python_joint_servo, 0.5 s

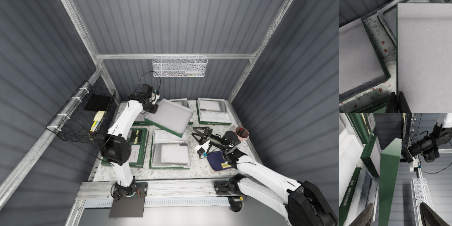R joints 23 61 22 37 -35 -91, 263 -83 235, 51 86 -4, 5 2 100, 61. L joints -14 109 109 -60 3 12, 456 178 222, 47 -18 -87, -45 -89 -5, 2. Camera -46 68 798, 63 0 -78, -1 -100 -1
right.servo_j([0.403, 1.060, 0.378, 0.645, -0.613, -1.582])
right.gripper.move(0.061)
left.servo_j([-0.252, 1.899, 1.905, -1.045, 0.061, 0.211])
left.gripper.move(0.002)

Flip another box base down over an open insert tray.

right.servo_j([0.418, 1.062, 0.382, 0.698, -0.557, -1.584])
right.gripper.move(0.062)
left.servo_j([-0.241, 1.915, 1.942, -0.966, 0.130, 0.269])
left.gripper.move(0.000)
